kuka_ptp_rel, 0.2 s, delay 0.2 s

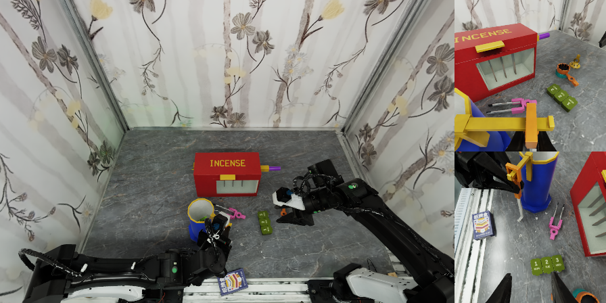R joints 23 67 58 -57 -41 -57, 188 -104 201, 1 73 -69, 100 -2 0, 41. L joints -82 52 22 -1 -48 -26, 162 66 159, 81 -47 -35, -50 -87 1, 12. Camera -123 75 891, 63 -2 -77, -1 -100 1

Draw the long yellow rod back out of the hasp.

R: GRIP(42.1)
L: PTP_REL {A1 0.27, A2 0.75, A3 -0.74, A4 1.95, A5 0.25, A6 0.22}
L: GRIP(0.0)
